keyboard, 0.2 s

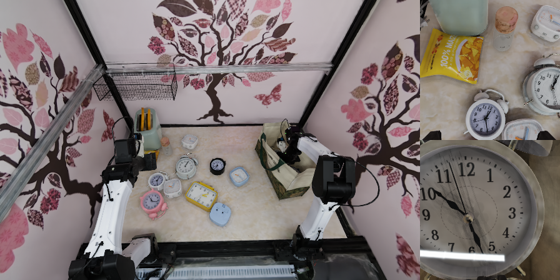R 383 814 511, 0 99 13, 99 -2 12, 10. L -281 641 427, -6 72 69, 100 0 8, 70. Camera 891, 0 77 64, 100 1 0

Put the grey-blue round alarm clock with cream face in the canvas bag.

R> x10
